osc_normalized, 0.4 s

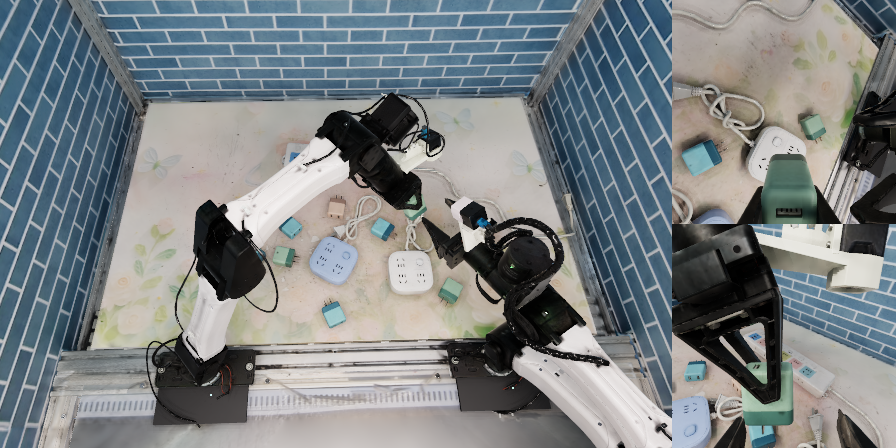R 230 -166 235, 84 54 -12, 55 -82 16, 55. L 268 -120 224, -7 -60 -80, -79 -45 41, 26. Camera -131 50 901, 46 -3 -89, -3 -100 1

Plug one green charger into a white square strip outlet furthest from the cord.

[0.020, -0.242, -0.016, -0.115, 0.386, -0.173, -0.01, -0.175, 0.155, -0.219, 0.145, -0.182, -0.266, 1.00]
